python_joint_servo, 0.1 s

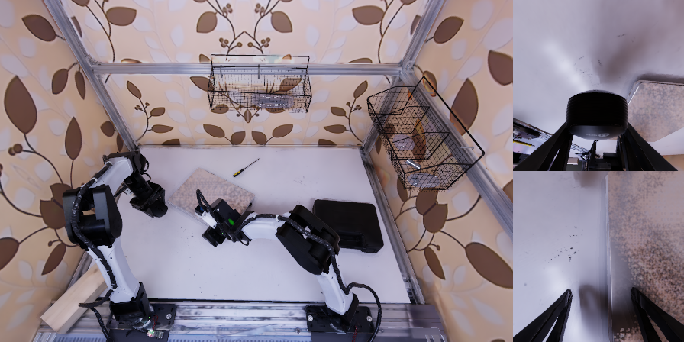R joints 54 120 72 -3 -4 -5, 289 121 30, 31 57 -76, 88 -48 0, 76. L joints 9 115 91 -74 10 -56, 347 333 77, -9 -19 -98, 91 -42 -1, 57. Camera -130 -58 888, 63 2 -77, 1 -100 -1
right.servo_j([0.946, 2.086, 1.262, -0.051, -0.067, -0.092])
right.gripper.move(0.076)
left.servo_j([0.157, 2.007, 1.584, -1.287, 0.180, -0.972])
left.gripper.move(0.057)

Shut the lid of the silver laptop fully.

right.servo_j([0.945, 2.103, 1.275, -0.064, -0.059, -0.084])
left.gripper.move(0.016)
